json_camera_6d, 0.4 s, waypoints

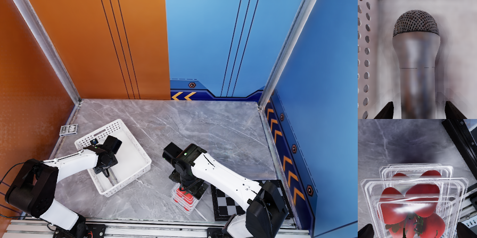R 37 272 790, 2 64 77, 79 46 -40, 93. L -364 216 972, -35 27 90, 80 -41 44, 58. Camera 920, -1 -64 -77
{"right": {"position": [0.037, 0.272, 0.790], "rotation": [0.609, -0.618, 0.497, 0.793, 0.458, -0.403], "gripper": 0.093}, "left": {"position": [-0.364, 0.216, 0.972], "rotation": [-0.486, -0.871, 0.074, 0.802, -0.410, 0.435], "gripper": 0.058}}

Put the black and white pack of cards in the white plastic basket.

{"right": {"position": [0.051, 0.257, 0.752], "rotation": [0.610, -0.623, 0.490, 0.792, 0.500, -0.350], "gripper": 0.094}, "left": {"position": [-0.358, 0.144, 0.876], "rotation": [-0.564, -0.826, -0.014, 0.710, -0.493, 0.504], "gripper": 0.058}}
